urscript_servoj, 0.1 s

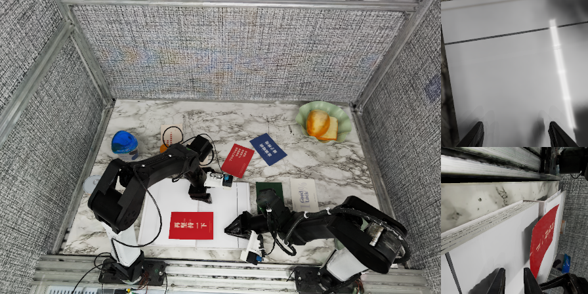R joints 49 91 20 31 -40 -112, 131 4 47, -8 86 -50, 3 50 86, 18. L joints -30 105 66 -45 24 66, 263 73 50, -11 -40 -91, -99 14 5, 61. Camera -132 24 933, 56 2 -83, 4 -100 0
servoj([0.8530, 1.5879, 0.3546, 0.5474, -0.6915, -1.9602]) # right
rq_move(206) # right
servoj([-0.5186, 1.8283, 1.1572, -0.7775, 0.4128, 1.1488]) # left
rq_move(88) # left

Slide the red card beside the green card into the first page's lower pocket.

servoj([0.7706, 1.3664, 0.2661, 0.4719, -0.6603, -1.9591]) # right
rq_move(200) # right
servoj([-0.6067, 1.6731, 1.1416, -0.8339, 0.3562, 0.9943]) # left
rq_move(85) # left
